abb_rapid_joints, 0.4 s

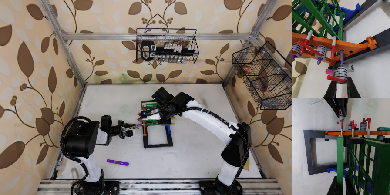R joints 46 105 101 -64 1 -50, 294 1 199, 26 27 -93, 96 6 28, 12. L joints -4 103 27 38 54 81, 325 146 60, 41 -84 -35, -71 -5 -70, 16. Camera -130 63 898, 63 0 -77, 0 -100 0
T_ROB_R: MoveAbsJ [45.9,104.8,100.8,-64.1,0.6,-50.1], vmax, fine, tool0;
T_ROB_R: g_MoveTo 11.5;
T_ROB_L: MoveAbsJ [-4.2,103.4,27.3,37.6,54.2,81.4], vmax, fine, tool0;
T_ROB_L: g_MoveTo 16.0;

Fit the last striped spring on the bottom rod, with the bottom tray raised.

T_ROB_R: g_MoveTo 11.0;
T_ROB_L: MoveAbsJ [-5.7,103.4,27.2,39.1,53.1,80.0], vmax, fine, tool0;
T_ROB_L: g_MoveTo 0.0;
